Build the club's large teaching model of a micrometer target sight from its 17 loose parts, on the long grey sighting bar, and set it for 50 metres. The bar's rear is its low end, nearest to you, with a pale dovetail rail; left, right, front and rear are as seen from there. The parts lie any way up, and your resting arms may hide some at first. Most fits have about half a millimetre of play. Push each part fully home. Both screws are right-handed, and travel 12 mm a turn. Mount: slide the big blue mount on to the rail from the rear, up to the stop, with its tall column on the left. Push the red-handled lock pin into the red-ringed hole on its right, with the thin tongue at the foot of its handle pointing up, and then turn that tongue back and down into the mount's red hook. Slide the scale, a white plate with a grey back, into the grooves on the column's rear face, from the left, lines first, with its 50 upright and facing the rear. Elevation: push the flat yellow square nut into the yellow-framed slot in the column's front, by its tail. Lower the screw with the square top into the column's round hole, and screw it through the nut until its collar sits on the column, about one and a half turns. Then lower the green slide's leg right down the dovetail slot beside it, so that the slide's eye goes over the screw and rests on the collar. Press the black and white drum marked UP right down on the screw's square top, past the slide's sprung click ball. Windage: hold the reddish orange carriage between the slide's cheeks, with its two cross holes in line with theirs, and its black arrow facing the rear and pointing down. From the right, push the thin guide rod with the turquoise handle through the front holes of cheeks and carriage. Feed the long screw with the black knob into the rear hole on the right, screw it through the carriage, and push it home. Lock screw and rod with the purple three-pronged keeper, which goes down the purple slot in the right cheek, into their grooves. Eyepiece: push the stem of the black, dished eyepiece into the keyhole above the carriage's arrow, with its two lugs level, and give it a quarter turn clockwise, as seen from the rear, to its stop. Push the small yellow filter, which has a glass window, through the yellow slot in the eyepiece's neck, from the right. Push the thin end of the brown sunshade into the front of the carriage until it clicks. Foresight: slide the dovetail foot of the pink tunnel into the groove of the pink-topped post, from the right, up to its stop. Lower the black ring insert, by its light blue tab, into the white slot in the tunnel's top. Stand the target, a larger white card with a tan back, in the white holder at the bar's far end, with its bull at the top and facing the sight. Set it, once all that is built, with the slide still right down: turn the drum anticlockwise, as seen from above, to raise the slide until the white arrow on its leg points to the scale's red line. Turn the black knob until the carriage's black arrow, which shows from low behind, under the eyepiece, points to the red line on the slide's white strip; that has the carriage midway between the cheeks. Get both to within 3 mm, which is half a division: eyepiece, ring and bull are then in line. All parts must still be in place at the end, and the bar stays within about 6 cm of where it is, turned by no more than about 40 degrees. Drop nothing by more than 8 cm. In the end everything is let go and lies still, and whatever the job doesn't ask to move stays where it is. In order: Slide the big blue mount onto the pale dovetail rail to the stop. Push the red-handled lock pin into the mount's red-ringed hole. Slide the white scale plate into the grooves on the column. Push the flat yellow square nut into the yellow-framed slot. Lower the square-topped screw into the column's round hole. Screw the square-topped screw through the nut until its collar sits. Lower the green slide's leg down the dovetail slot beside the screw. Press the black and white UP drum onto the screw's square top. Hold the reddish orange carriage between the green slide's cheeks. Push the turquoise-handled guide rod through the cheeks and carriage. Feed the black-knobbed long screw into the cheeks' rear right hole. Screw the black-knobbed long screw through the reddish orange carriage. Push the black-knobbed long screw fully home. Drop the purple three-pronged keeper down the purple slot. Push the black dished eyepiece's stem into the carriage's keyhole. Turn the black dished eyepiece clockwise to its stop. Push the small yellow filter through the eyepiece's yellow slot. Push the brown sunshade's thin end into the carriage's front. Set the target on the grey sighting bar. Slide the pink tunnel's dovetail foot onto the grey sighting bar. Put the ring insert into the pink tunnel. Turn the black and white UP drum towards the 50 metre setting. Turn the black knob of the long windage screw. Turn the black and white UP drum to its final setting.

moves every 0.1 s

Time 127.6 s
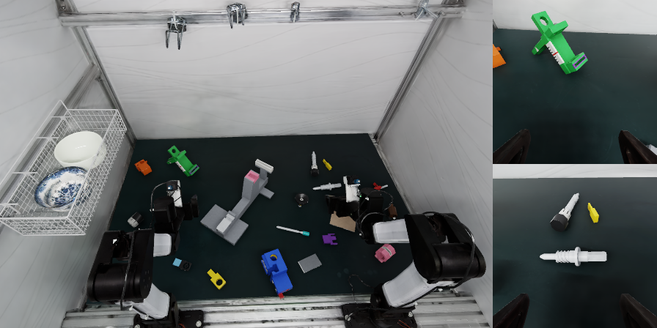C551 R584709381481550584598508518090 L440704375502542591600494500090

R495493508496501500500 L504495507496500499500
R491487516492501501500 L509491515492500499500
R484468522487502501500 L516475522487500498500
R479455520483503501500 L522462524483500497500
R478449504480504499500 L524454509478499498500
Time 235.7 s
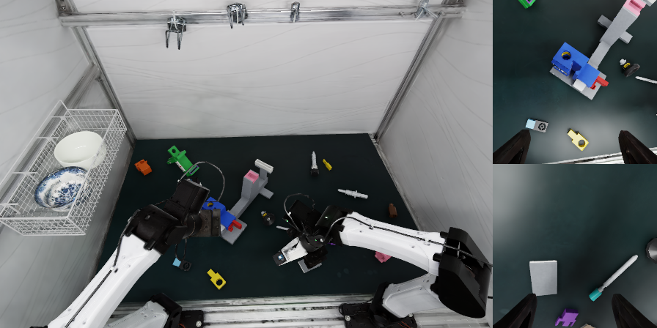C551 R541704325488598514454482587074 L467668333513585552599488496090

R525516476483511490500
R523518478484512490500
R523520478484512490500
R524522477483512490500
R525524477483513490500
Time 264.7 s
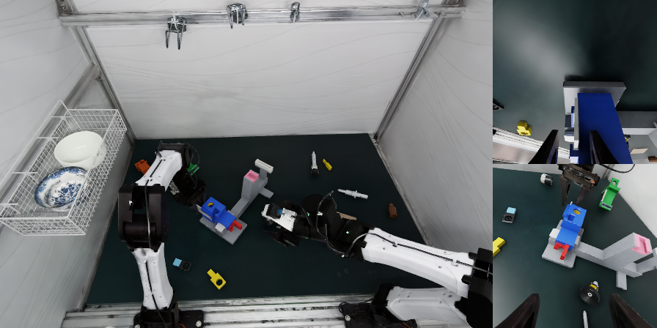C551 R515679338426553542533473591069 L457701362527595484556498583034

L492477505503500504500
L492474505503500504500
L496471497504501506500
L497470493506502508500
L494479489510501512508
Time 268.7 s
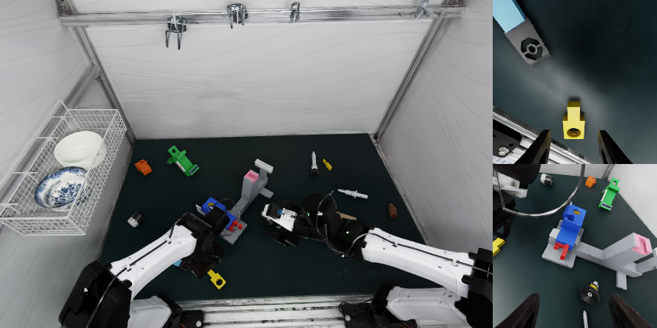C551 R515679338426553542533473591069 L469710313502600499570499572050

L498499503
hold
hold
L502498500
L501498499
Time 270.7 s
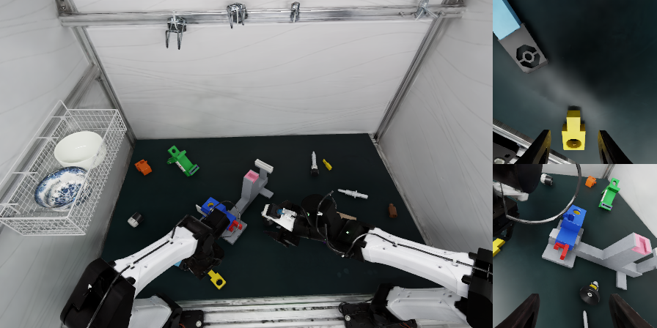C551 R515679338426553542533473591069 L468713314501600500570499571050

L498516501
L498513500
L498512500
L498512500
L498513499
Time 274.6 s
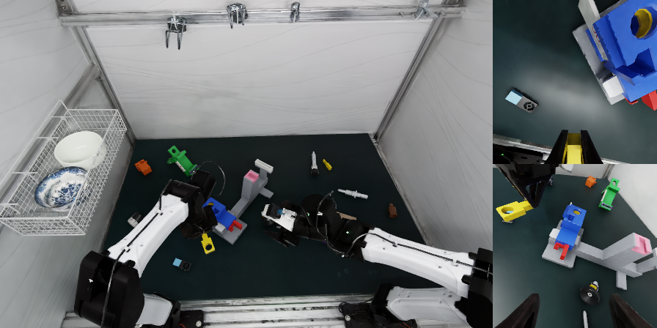C551 R515679338426553542533473591069 L464693337504599511592492538015

L500476542509531501490
L503476543509531501490
L506479544508531500490
L508480545508530500490
L511484544507529500490
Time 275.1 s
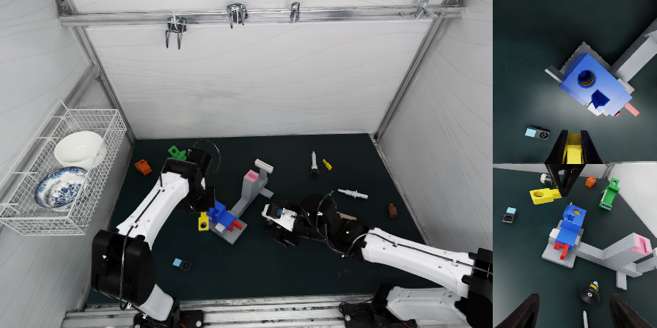C551 R515679338426553542533473591069 L463687352506598517599492509015

L513487542507528500490
L516490539506526500490
L518493537505524500490
L518495533504521499490
L519497530503519499490
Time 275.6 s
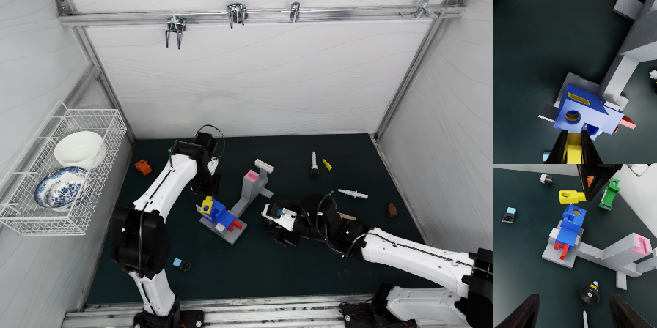C551 R515679338426553542533473591069 L467686367509598518598495481015

L519499526502517499490
L518500524502515499490
L518501521502514499490
L518502519502513499490
L518503519501512499490
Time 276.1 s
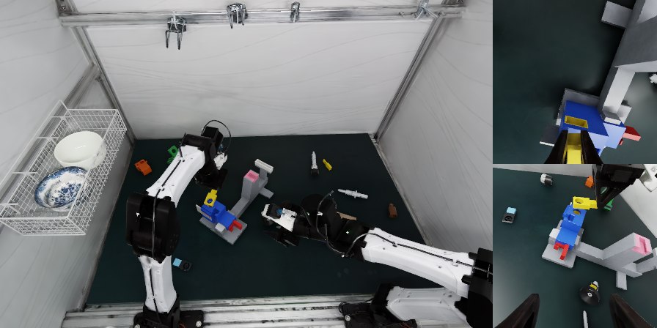C551 R515679338426553542533473591069 L471688375509598515594496465015

L517504519501512500490
L517505518500512500490
L516506516500511500490
L515507515500511501490
L513508514500510501490
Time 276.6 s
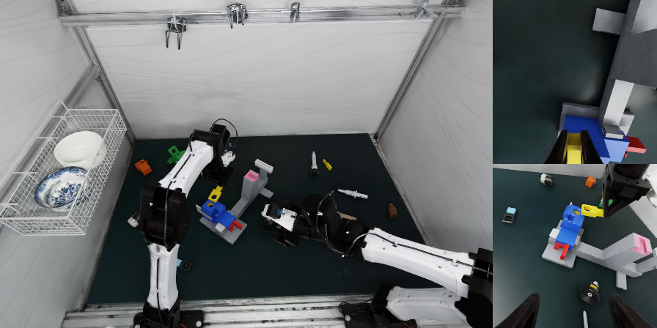C551 R515679338426553542533473591069 L475693381509599511590497456015

L512510513499510501490
L511511512499510502490
L509507510500508501490
L509510510500508501490
L509513510500507501490
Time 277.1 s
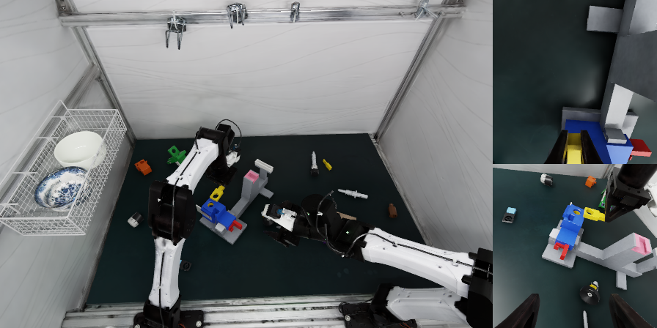C551 R515679338426553542533473591069 L477695382506600507586498450015

L509515511500507501490
L509515512501506500490
L509517511501505500490
L509519511500505500490
L510522510500505500490
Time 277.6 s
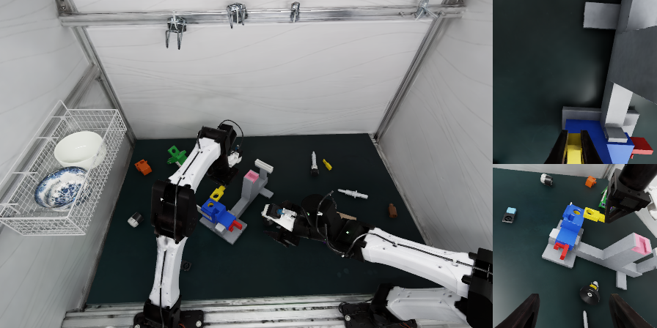C551 R515679338426553542533473591069 L478695382505600505585499447015

L510524509499505501490
L510524510500505500490
L510523510500504500490
L509523510499503499490
L509523510
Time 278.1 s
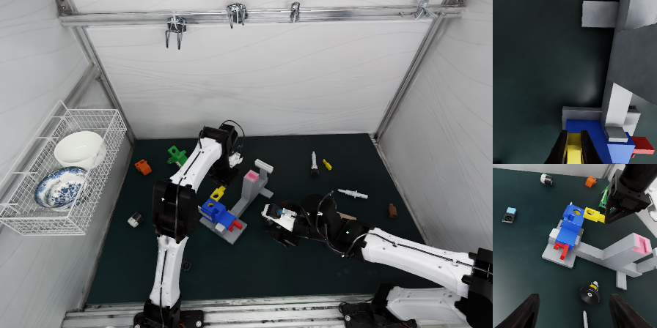C551 R515679338426553542533473591069 L478695382504600504584500445015

L509523510
L509523510
L509523510
L509523510
L509523510
L509522510
L509522510
L509522510
L509521510
L509521510
L509521510
L509520510
L509520510
L509520510
L509520510500503499490
L509520510500503499490
L509520510
L509520510
L509520510501503499490
L509520509501503499490
L500500500500500500490
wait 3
L500494499
L498488498
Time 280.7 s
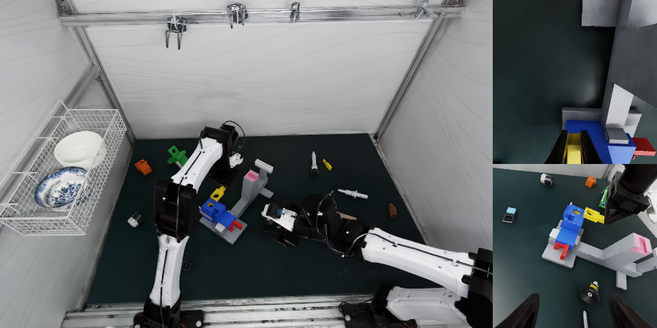C551 R515679338426553542533473591069 L478696382503600503583499445015

L497481497
L496475498
L497472499
L497473498
L497479499
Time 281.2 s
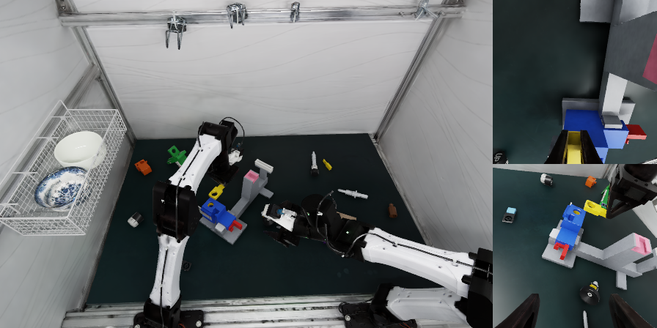C551 R515679338426553542533473591069 L477690380503600502583499445015

L497485500
L498489501
L498490503
L499490504503500499490
L499491505503500499490
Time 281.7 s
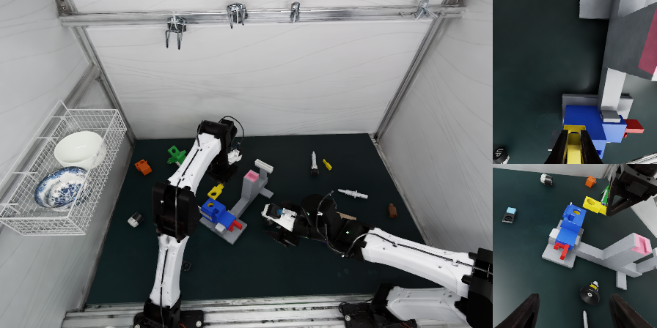C551 R515679338426553542533473591069 L477688380502600502584499445015

L500492504503500499490
L500496502
L500498501
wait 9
L494499501500498500490
L488500503500495500490
L481500504499493500490
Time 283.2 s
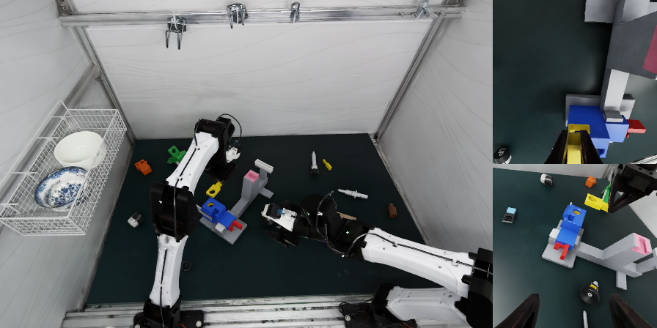C551 R515679338426553542533473591069 L475687381503600503584499446015

L477499503499492500490
L473498501498492500490
L472496500498491501490
L467494498498489501490
L464492498498488502490
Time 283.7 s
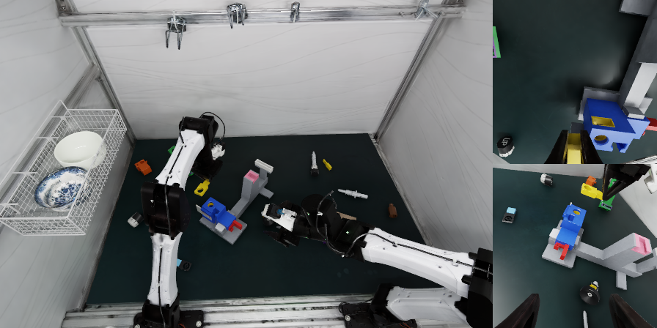C551 R515679338426553542533473591069 L462687382502600502590499457015

L460489500500485502490
L458488502502483503490
L471490502502487502490
L471491503503485503490
L470492505504482504490
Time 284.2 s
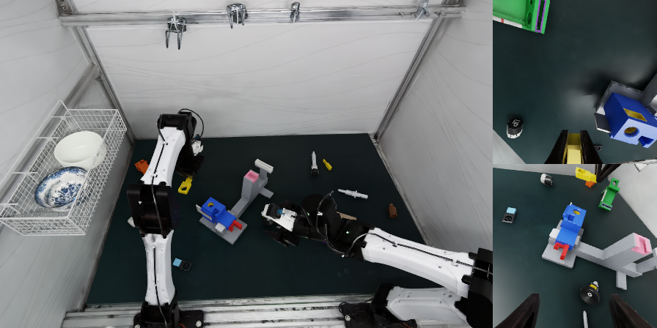C551 R515679338426553542533473591069 L448684383499600503596502473015

L466495505503478504490
L463496506503475504490
L466501505502473504490
L471508504500473504490
L477518507499473503490
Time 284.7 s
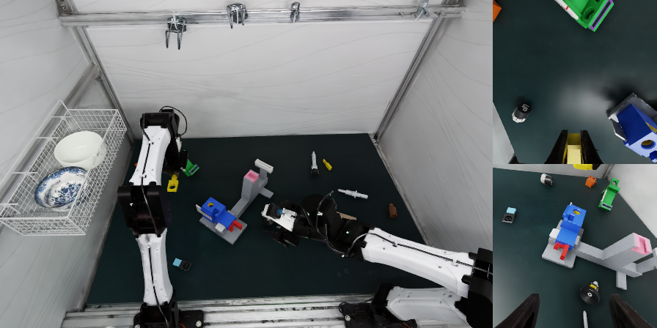C551 R515679338426553542533473591069 L434682384493600505600507504015

L479525512500473502490
L481535517500474500490
L483542521500476499490
L487546522500478498490
L490549521499480497490
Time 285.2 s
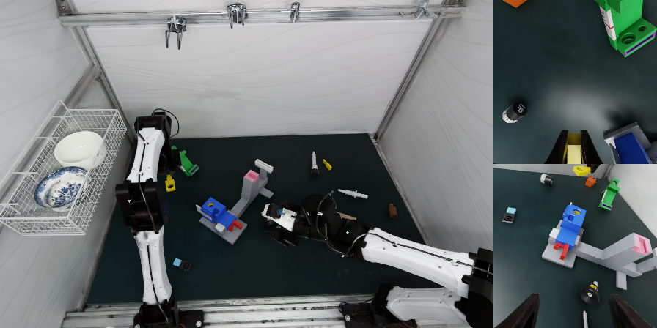C551 R515679338426553542533473591069 L427689389491599506594506532015

L492553520499482495490
L493554518499483494490
L496546513498487495490
L498542511498490495490
L501539510498492496490
